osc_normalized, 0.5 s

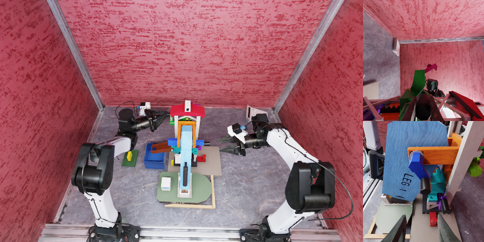R 314 -134 225, 2 94 -34, 100 -2 0, 41. L 460 120 251, 47 -88 1, -2 0 100, 18. Camera -122 37 898, 65 1 -76, 2 -100 1

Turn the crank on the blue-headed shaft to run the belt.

[-0.005, 0.000, 0.006, -0.003, -0.016, 0.003, 0.14, -0.067, 0.002, 0.051, 0.000, 0.000, 0.000, 1.00]
